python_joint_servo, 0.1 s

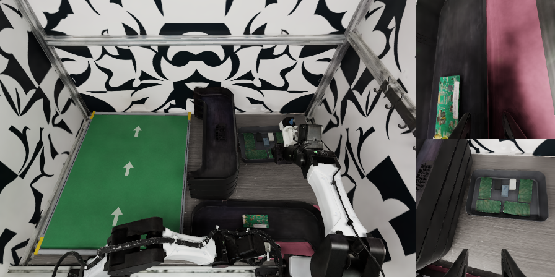R joints -5 78 67 -39 -14 -7, 375 -301 218, 65 17 -74, 15 -98 -10, 36. L joints -81 126 77 2 -18 26, 120 -220 25, 38 -59 -71, -87 3 -49, 33. Camera -104 -43 911, 61 -1 -79, -1 -100 1
right.servo_j([-0.093, 1.360, 1.166, -0.673, -0.242, -0.122])
right.gripper.move(0.036)
left.servo_j([-1.409, 2.192, 1.345, 0.035, -0.310, 0.448])
left.gripper.move(0.033)

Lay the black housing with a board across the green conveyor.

left.servo_j([-1.408, 2.191, 1.349, 0.036, -0.310, 0.441])
left.gripper.move(0.032)
